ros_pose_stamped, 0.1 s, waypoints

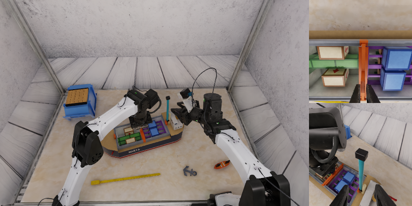R 368 -155 261, 66 67 -35, 72 -69 2, 43. L 359 14 122, 15 4 -99, 28 -96 0, 8. Camera -136 -49 865, 66 -1 -75, -2 -100 -1
right_pose: {position: {x: 0.3682, y: -0.1553, z: 0.2606}, orientation: {x: -0.753, y: -0.327, z: -0.529, w: 0.214}}
right_gripper: {position: 0.0431}
left_pose: {position: {x: 0.3594, y: 0.0140, z: 0.1219}, orientation: {x: -0.987, y: -0.142, z: -0.075, w: 0.009}}
left_gripper: {position: 0.0080}

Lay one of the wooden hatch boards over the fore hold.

right_pose: {position: {x: 0.3684, y: -0.1552, z: 0.2601}, orientation: {x: -0.753, y: -0.327, z: -0.529, w: 0.215}}
right_gripper: {position: 0.0429}
left_pose: {position: {x: 0.3614, y: 0.0125, z: 0.1151}, orientation: {x: -0.988, y: -0.139, z: -0.070, w: 0.013}}
left_gripper: {position: 0.0070}
